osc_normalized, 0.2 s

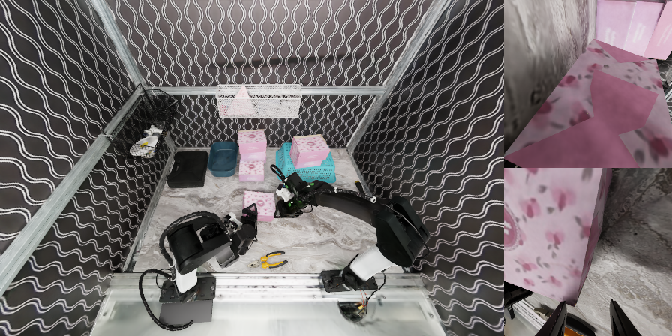R 248 -68 72, 0 44 -90, 16 -89 -43, 40. L 273 45 54, 88 -36 -31, 32 -2 95, 93. Camera -60 72 799, 63 -3 -78, -5 -100 0

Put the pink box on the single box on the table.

[0.002, -0.001, 0.000, 0.000, 0.000, 0.000, 0.14, 0.002, -0.002, -0.001, 0.000, 0.000, 0.000, -1.00]
